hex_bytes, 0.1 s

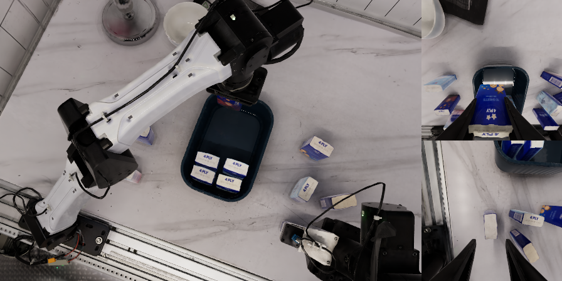R 201 640 -55, -26 94 20, 37 -10 92, 47. L 43 598 235, 2 100 9, 94 1 -34, 42. Camera 751, 0 98 22, 100 0 0

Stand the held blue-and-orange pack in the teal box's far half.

7FA7FC8098098008087AB80F8058097FE80A808990
